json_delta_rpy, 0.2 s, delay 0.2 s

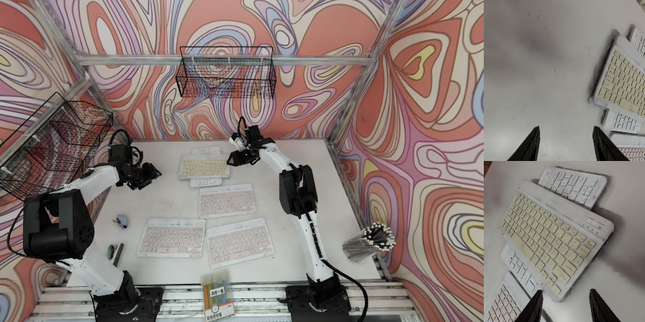R 532 -18 74, 23 66 -71, 57 -68 -45, 49. L 436 322 89, 49 -19 -85, 41 -81 42, 54. Camera -53 -58 797, 63 -1 -78, -1 -100 0

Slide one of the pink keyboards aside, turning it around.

{"right": {"position": {"x": -17.7, "y": 0.4, "z": -2.9}, "rotation": {"roll": -4.5, "pitch": -3.6, "yaw": 11.3}, "grip": 0.59}, "left": {"position": {"x": -36.7, "y": 22.4, "z": -1.1}, "rotation": {"roll": 4.4, "pitch": 2.2, "yaw": 6.2}, "grip": 0.69}}
